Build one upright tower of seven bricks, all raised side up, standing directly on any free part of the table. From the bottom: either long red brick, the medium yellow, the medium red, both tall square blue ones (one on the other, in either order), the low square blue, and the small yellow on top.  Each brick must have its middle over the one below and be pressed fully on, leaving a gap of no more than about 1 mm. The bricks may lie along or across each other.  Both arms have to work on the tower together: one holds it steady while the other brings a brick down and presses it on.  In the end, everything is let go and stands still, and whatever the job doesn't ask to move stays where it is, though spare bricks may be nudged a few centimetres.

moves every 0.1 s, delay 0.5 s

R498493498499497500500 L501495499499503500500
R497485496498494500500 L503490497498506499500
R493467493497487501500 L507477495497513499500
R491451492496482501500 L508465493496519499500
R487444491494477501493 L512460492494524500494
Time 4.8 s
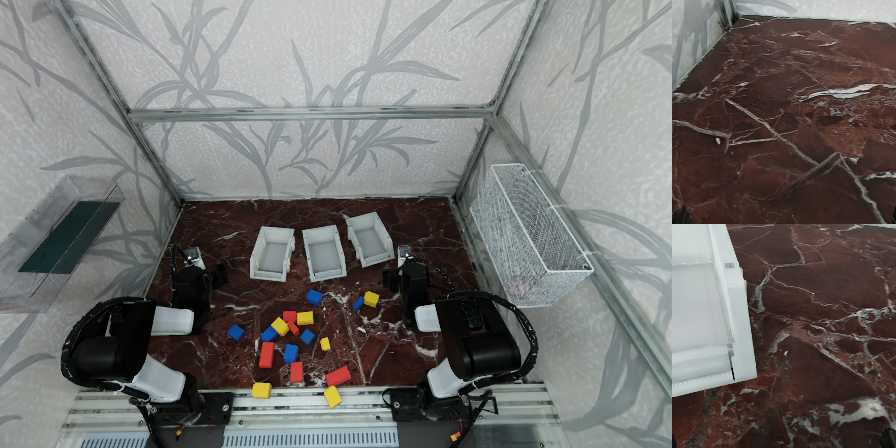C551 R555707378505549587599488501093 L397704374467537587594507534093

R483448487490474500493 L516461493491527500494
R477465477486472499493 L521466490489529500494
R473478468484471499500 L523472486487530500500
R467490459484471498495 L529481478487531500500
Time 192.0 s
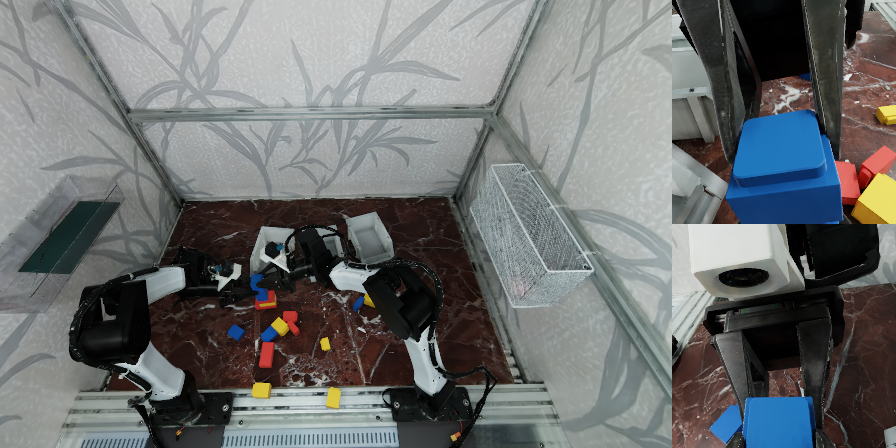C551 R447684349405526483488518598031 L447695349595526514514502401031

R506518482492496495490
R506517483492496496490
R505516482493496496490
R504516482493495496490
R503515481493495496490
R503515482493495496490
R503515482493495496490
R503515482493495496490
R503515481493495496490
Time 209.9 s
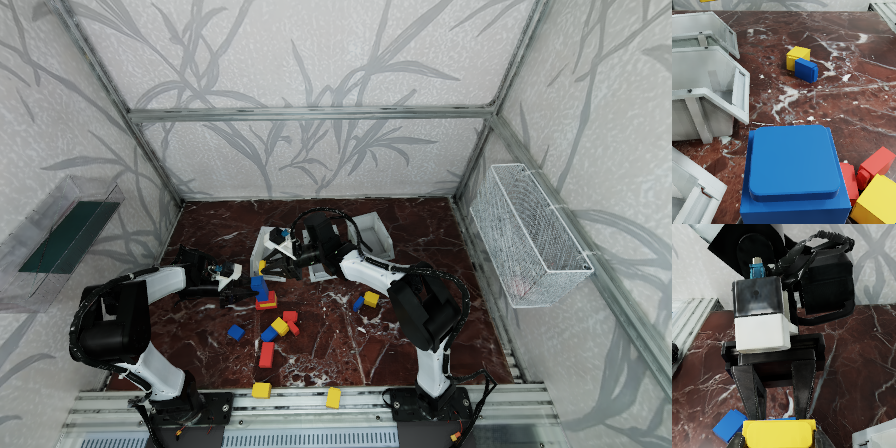C551 R453670351405528487489511599030 L447695348595526514514502401031

R493494496501498502490
R493492497502498503490
R494490498502499504490
R494488499503499504490
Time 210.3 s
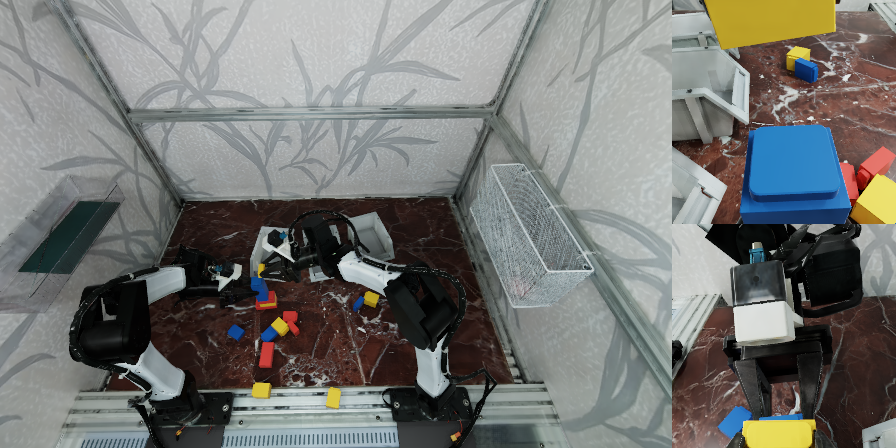C551 R452672350406529486489514598030 L447695348595526514514502401031

R495487499504499504490
R495487499504498505490
R495487499504498505490
R495487499504498505490
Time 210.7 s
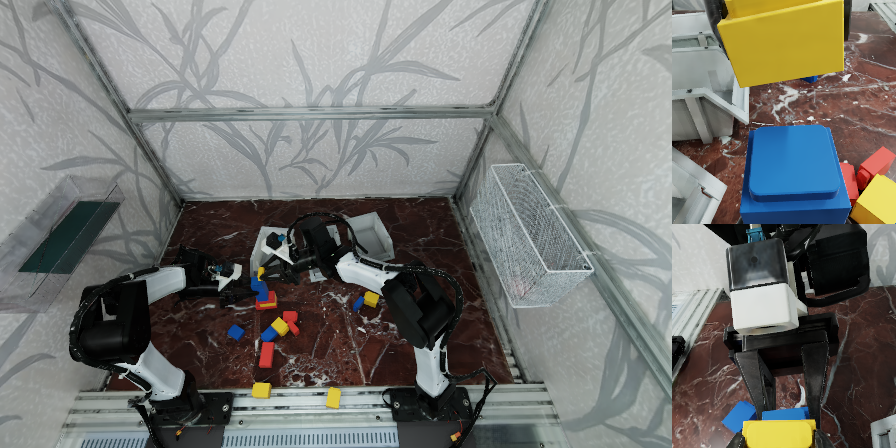C551 R451675349406531484489517598030 L447695348595526514514502401031

R495487499504498505490
R496488499504498504490
R497490500503499503490
R498492500502499502490
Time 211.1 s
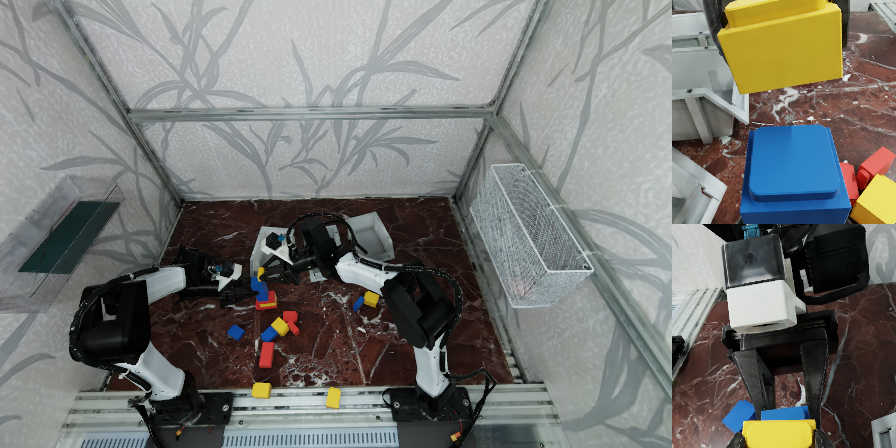C551 R451675349406532485490517598030 L447695348595526514514502401031

R499493500
R499494500
R500495500
R500497500
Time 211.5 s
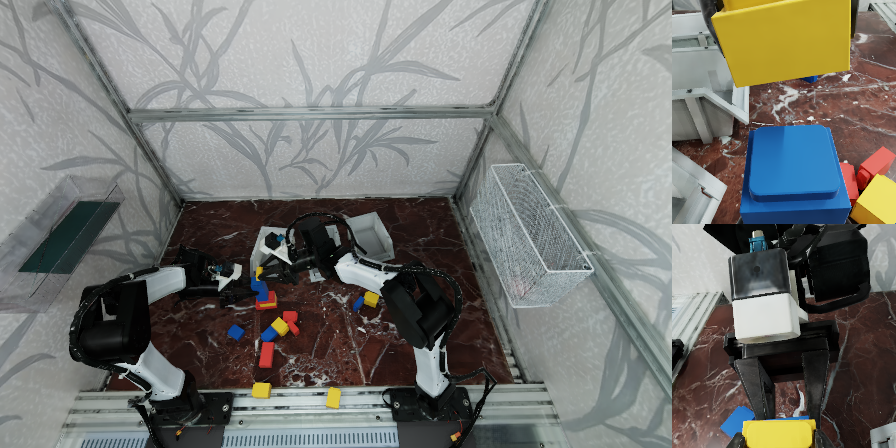C551 R450674349406530485489515598030 L447695348595526514514502401031

hold
hold
hold
R499504500499500500490
